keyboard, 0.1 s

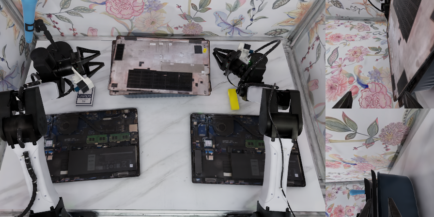R 217 791 629, -69 6 72, 3 100 -5, 18. L -231 725 544, 95 0 31, 0 100 -1, 63. Camera 862, 0 90 43, 100 0 0

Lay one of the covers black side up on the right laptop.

R> x1 L> x1
